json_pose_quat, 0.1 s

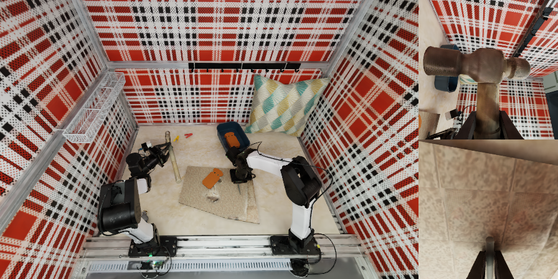R 294 -94 30, 1 1 -100, 9 -100 -1, 8. L 391 257 221, 76 -65 1, 4 7 100, 21. Camera -123 75 884, 64 -1 -76, -1 -100 1
{"right": {"position": [0.294, -0.094, 0.030], "rotation": [0.006, -0.999, -0.045, -0.006], "gripper": 0.008}, "left": {"position": [0.391, 0.257, 0.221], "rotation": [0.657, 0.625, 0.319, 0.275], "gripper": 0.021}}

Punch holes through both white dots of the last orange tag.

{"right": {"position": [0.288, -0.098, 0.028], "rotation": [-0.004, -0.999, -0.042, 0.006], "gripper": 0.000}, "left": {"gripper": 0.000}}
